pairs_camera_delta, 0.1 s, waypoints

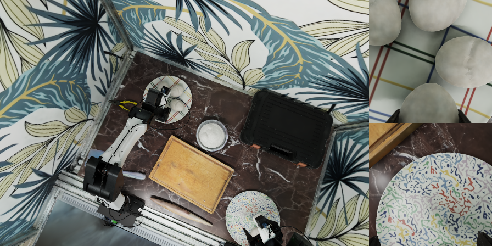R 293 426 748, -26 -21 94, 90 -41 15, 90. L -101 -63 884, 25 -16 96, 90 40 -17, 53. Camera 909, 0 -15 -99

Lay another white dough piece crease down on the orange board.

R: position x=-17 y=-31 z=-14 rotation rx=+7.4 ry=-4.6 rz=-2.5 grip=+1 | L: position x=+22 y=+21 z=-51 rotation rx=-2.9 ry=+8.1 rz=+0.3 grip=-8
